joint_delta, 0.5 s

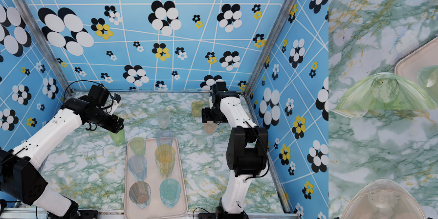R joints 2 109 92 -56 0 0, 428 -296 128, 28 1 -96, 1 -100 0, 74. L joints -20 89 82 -56 3 5, 350 165 203, 39 -20 -90, -44 -90 0, 84. Camera -132 -79 889, 64 2 -77, 2 -100 -1

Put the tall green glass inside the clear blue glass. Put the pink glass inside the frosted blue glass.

R596435569380505507495 L433452624337531550496
